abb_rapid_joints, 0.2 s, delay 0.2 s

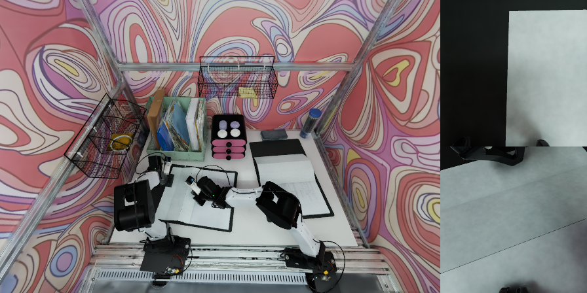R joints 65 129 82 9 -1 0, 244 228 30, 32 72 -62, 91 -42 -1, 2. L joints 18 87 39 -17 3 21, 307 390 20, 43 9 -90, -5 -99 -12, 43. Camera -143 38 891, 63 8 -77, 9 -100 -2
T_ROB_R: MoveAbsJ [65.3,129.0,81.5,8.9,-0.6,0.4], vmax, fine, tool0;
T_ROB_R: g_MoveTo 1.6;
T_ROB_L: MoveAbsJ [17.9,86.7,39.1,-16.5,2.5,21.4], vmax, fine, tool0;
T_ROB_L: g_MoveTo 43.0;

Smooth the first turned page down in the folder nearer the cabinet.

T_ROB_R: MoveAbsJ [64.1,122.9,82.7,-0.5,0.2,1.0], vmax, fine, tool0;
T_ROB_R: g_MoveTo 1.3;
T_ROB_L: MoveAbsJ [18.7,87.5,44.5,-23.3,3.4,22.5], vmax, fine, tool0;
T_ROB_L: g_MoveTo 44.0;
